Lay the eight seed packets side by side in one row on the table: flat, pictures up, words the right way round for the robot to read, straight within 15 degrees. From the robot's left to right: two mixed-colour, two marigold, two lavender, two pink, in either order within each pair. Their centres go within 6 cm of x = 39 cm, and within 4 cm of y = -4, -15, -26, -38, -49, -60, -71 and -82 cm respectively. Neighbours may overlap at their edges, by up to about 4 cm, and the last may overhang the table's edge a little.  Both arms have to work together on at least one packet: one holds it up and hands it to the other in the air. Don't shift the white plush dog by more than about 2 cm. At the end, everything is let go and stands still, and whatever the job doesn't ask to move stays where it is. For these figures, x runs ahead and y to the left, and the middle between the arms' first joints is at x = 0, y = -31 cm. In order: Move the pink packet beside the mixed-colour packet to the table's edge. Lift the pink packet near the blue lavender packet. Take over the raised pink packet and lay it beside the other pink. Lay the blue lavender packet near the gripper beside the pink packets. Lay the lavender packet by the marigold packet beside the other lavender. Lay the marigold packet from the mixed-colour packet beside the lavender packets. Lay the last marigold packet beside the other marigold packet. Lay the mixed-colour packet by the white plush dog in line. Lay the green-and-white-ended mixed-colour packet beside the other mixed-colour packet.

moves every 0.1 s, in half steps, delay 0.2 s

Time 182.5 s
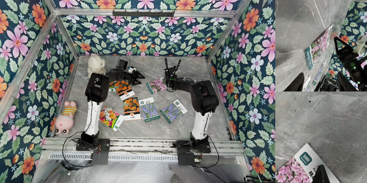C560 R557730409507578563594516470000 L509723403589545506543413522055

R500490500
R500490503
R500488503
R500490503
R500490503
R500494503
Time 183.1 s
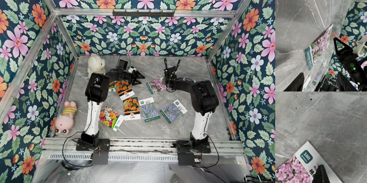C560 R557729409506578563594516470000 L509723403589545506543413522055

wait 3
R500516500 L504506498
R499534499 L507514496
R499544499 L508522497
R500554497 L510526498
R501564493494502497500 L513524501
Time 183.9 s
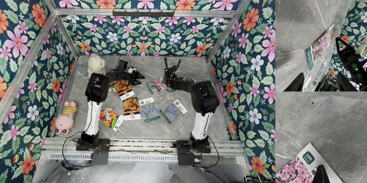C560 R556728410506576565594518471000 L509724403589546506544413522055

R501566490491502497500 L513524501
R502558489494502497500 L513522501
R504550490494502497500 L513520501
R505544489 L516520501
R505542489494502497500 L518522501
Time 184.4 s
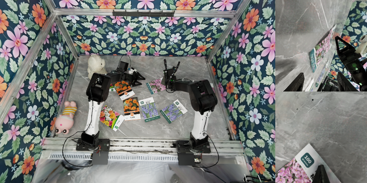C560 R556732410505576565594518471000 L510727403589546506544412520055

R505542489494502497500 L526518502
R507542487494502497500 L531514505
R507544487493502496500 L545508507
R507538487493502496500 L557500512
R504522493 L564496516
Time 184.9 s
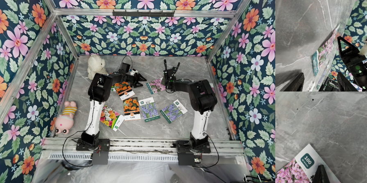C560 R556734410505576565594518471000 L513730402589546505544413521055

R504522490493500499500 L567494516
R502520489493500499500 L547492517499496499475
R502516489493500499500 L527490518499496499475
R502514489493500499500 L513482518500496497463
R502510489493500499500 L512476517500496497476
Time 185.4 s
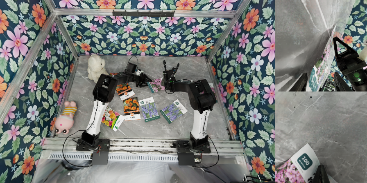C560 R556735410507575566594518470000 L524730402588546504545413521031

R504492487493498499500 L512462517500496497481
R505472486490498499500 L512452517500496497492
R509444487490498499500 L509440514499494501495
R517416488492498500500 L503432511496492504500
R520392494494496500500 L505406510497492503500
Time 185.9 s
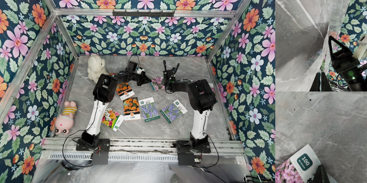C560 R557734410508576565594516469000 L525726403590544503543412519003

R520370508 L502382510499492501500
R516382518509498503500 L505392510
R510408515510498504500 L506412508
R506436508509498503500 L504440507
R503446508509498503500 L503460503
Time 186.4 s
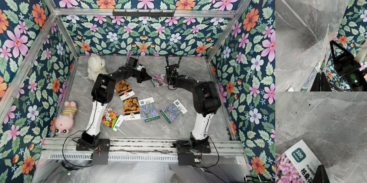C560 R559724408508579560594514469000 L525715405588546505544413522003

R503442514510498504500 L504460504
R502440516513498504500 L504458507506500497498
R502442518513498504500 L504460507507500496498
R501454517511500502500 L506472505506500497498
R498474511507500501500 L503490500
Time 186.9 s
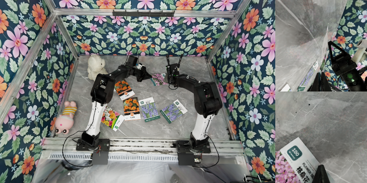C560 R559720408507579561594515470000 L525712405588546505544413523003

R499498501 L501504499
R500508497 L501508499
R500508497 L501508499
R500506497 L501508499
R500506497 L501508499
R500506497 L500508500
R500506497 L500508500
R501506499 L500508500
R501506499 L500508500
R501506499 L500508500
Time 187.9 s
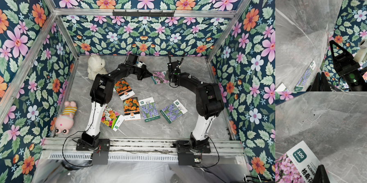C560 R559716410506577563594517471000 L526709405589545506543412522002

R501506499 L500508500
R503504500 L499508499
R503504500 L499508499
L499508499
L499508499
L499508499
L499508499
R506476497509504517515 L499508499
R514450491518510533515 L499508499
R526420472528514549527 L500492500505484494498
R533386465539518561516 L499478501514468488498
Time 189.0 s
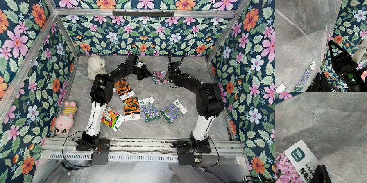C560 R561718408505577563593519469014 L526709405589545506543412522002

R518380448546516568524 L497450494522454482498
R501392435546516571516 L502396504537444475498
R471416423543514571523 L500366508549438469498
R449430422543514571516 L492370506551434466498
R428440427543516571524 L483394498548432466498
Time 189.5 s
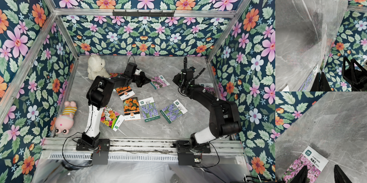C560 R568703393492561579575556465052 L524714397586543528536411527002

R410446432546516571516 L476414494544430465498
R406450442546520571508 L471418492544430465498
R412452450548526572500 L467410491546428463498
R414450460548530575500 L464402488546432463498
R417450466548534578500 L460398484544438465498
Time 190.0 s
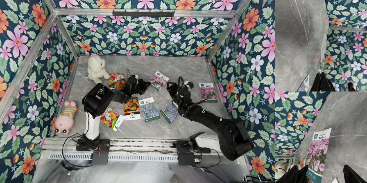C560 R552702377479540589550583475075 L522712389575529560521404520002

R417454471545534575500 L460400490536452468498
R419450476543534571500 L460406496527464474498
R435446494536528558500 L468416505521476478498
R448440509528524549500 L478430506516484483498
R474442514521518536500 L489448506511490486498
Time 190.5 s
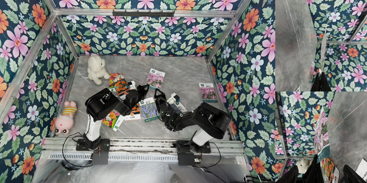C560 R528704367481513597518598490075 L518705384557510582508401507002

R490462507512512522500 L492460503508494488498
R496482502506504511500 L496464502507496490498
R494492500503500506500 L496466502505496491498
R492496500 L497470500505496494498
R490500502 L497476500504498496498
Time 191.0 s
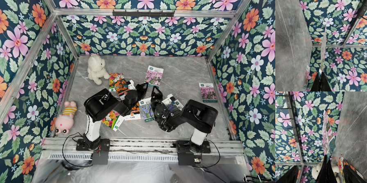C560 R526697369488502599503600499075 L516701385554505584504400504002

R490500502 L500488500
R492500500
R493498499
R494500497
R496500499
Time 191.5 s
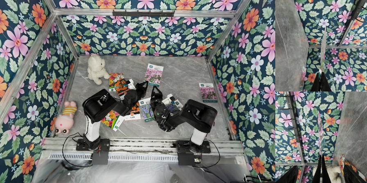C560 R526697369488501599502600499075 L516698384553502585501400502002

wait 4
R496500504500506500500
R493500507500512500500
R492502509500512500500
R497506509497512497500
R506508514498510496500
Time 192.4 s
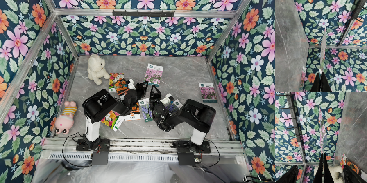C560 R523696370489500599500600500075 L516698384553502585501400502002

R506508520498508496500
R507512531497506494500
R507508537498504496500
R509506549498504496500
R506510552497502494500
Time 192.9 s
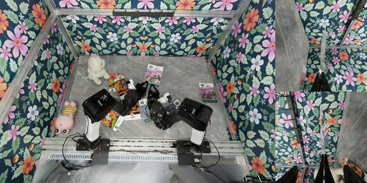C560 R522696373492500600500600500075 L516698384553503585502400502002

R502512551497500494480
R499512548497500494480
R500512535497498494471
R501512523496498496482
R503510511496500496473
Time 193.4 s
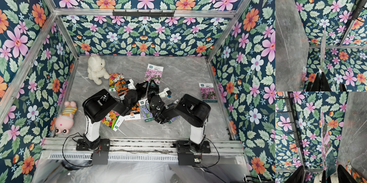C560 R522696383494500600500600500047 L516698384553503585502400502002

R503510508496500496482
R506508508497502497490
R507506507
R507506507
R506506505
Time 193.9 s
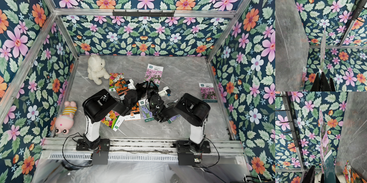C560 R521697383493501600500600499021 L516698384553503585502400502002

R504504504500502497479
R501502501500500497479
R501500501500500500494
hold
hold
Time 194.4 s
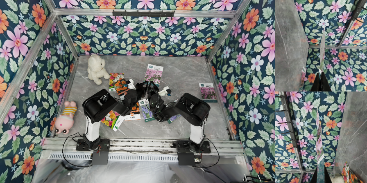C560 R522698384493502600501600498003 L516698385553502585501400502002

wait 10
L500502500500500500528
L500504500500500500528
L500502500500500500520
hold
R497498497
hold
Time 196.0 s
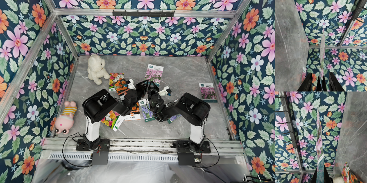C560 R522698384493502600502600498003 L516698385553502585502400502029

L484500476
L469500451
L454498426
L449478422505500494500
R535498497492496503498 L463474449507498493500
R569504496483494503498 L477472478507496493500
R613508494473490505498 L494458495507510498500
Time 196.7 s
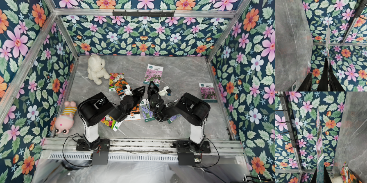C560 R523698384492503600503600497003 L510701372555506583505400505029

R631516494466488507498 L503448494506524505500
R633530490461482507498 L528460488506544514505
R625542486456476506498 L548488487505556524505
R620550481452472504498 L570524481502566530506
R614556478449470504498 L576540475502570532500
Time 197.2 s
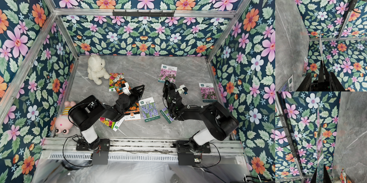C560 R549694385492514599498599486003 L511694372564504577506400500032

R608558473446466505498 L574554474501572534500
R604560471446464505498 L570560472501572534500
R600552473449462507498 L567558470502574532505
R594536476455460510498 L564556470502574532505
R591542476459460511498 L560558468502574532500
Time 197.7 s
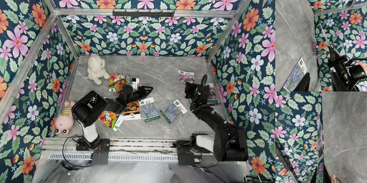C560 R586698383487541590495591459003 L526700369589518542524403490038

R590554475462462511498 L556560467500572533500
R557570474473468511498 L551564466500572533500
R528574477483472509498 L547570465498570534500
R497564483493478507498 L541572462497572535500
R490550493499484504498 L538576456495572537500
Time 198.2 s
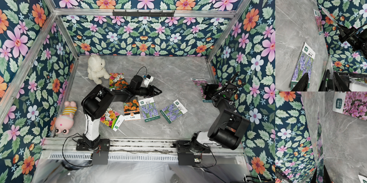C560 R609707380475557578497580440003 L540707368594533503533409473040

R491540492503490503514 L531582452494572538500
R495538490503494503510 L525588444491574538500
R498550484503496503519 L502586442488564536500
R499562480503498503510 L484578444488554533500
R498578473501498501510 L466556446485536525500
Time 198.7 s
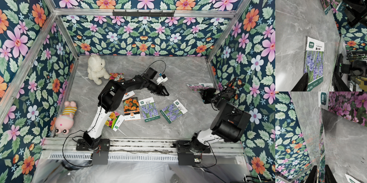C560 R607716378469558575499579439017 L552718368580551469534418453040

R498582473 L469532457485522516500
R500562467507498498500 L473516464486512512500
R503542462510498498500 L485506478489506506500
R503510450511496497500 L492506485492504503500
R501494441510496498500 L495506487492502503500
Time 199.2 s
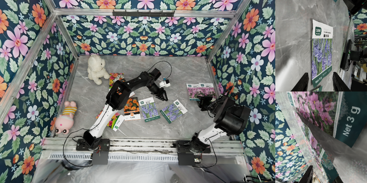C560 R606730371469560574497577436027 L549724363570557457535420451040

R480464445501486493495 L497506492493502502500
R459440456493476490495 L498504493494500500500
R413450446480464486491 L501502496
R383476429467458485494
R360512404456458486491
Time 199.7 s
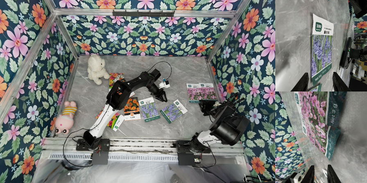C560 R606721363470559575509580441020 L548725361568557454535419453040

R359530393449462485494
R366540388448466482493
R376546386446470479500
R415564406451480479491
R452578428457490482494
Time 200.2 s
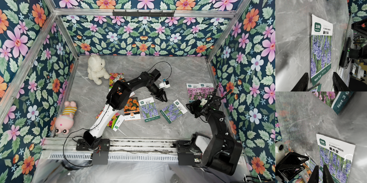C560 R575719349458576550542565437006 L548725361569556454535419453040

R492566456467504485500
R506542476480508489500 L499496501
R507520490491508495500 L499496501
R505510494494506497500 L499496501
R503510491496504499500 L499496501
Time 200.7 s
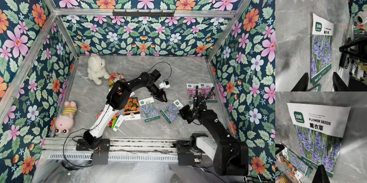C560 R569727340462586534552550431000 L548725361569556454535419453040

R501510493
R501510493
R500506494
hold
hold
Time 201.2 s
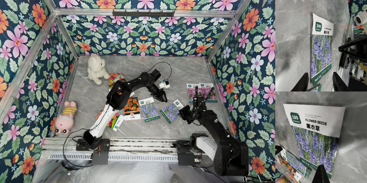C560 R569728340463587533551549429000 L548725361569556454535419453040

hold
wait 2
R501520499 L503504497
R503538500 L505512494
R503544500 L507520493
R503534508 L510522495
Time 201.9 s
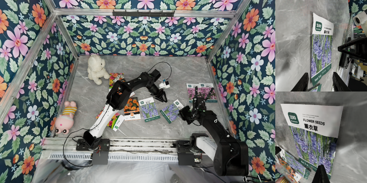C560 R569731339463587533550548428000 L548726361568556454536419454040

R502522516507500501500 L511516497
R502514518508500500500 L511514500
R502514513506500500500 L508516497
R503514508 L508518497
R506514503 L507520496
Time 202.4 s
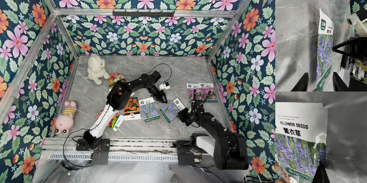C560 R569736339462586533550550429000 L549728360569556454535419453040

R507514498 L508520494
R507514496 L511522494
R508512494 L514526491
R508512494 L521526487
R508512494 L524526484
